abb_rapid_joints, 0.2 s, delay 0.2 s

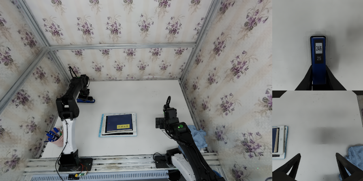R joints 11 48 39 -48 7 10, 223 -278 130, 56 0 -83, 0 -100 0, 89. L joints 2 146 134 -77 -12 -85, 493 352 39, 2 21 -98, 100 -6 1, 25. Camera -125 -70 894, 63 -3 -77, -3 -100 1
T_ROB_R: MoveAbsJ [10.8,48.4,38.8,-48.2,6.5,9.7], vmax, fine, tool0;
T_ROB_R: g_MoveTo 88.9;
T_ROB_L: MoveAbsJ [1.6,145.8,134.0,-77.2,-12.3,-85.0], vmax, fine, tool0;
T_ROB_L: g_MoveTo 25.3;

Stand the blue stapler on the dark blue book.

T_ROB_L: MoveAbsJ [-4.3,132.4,120.2,-75.6,-11.6,-86.7], vmax, fine, tool0;
T_ROB_L: g_MoveTo 19.3;
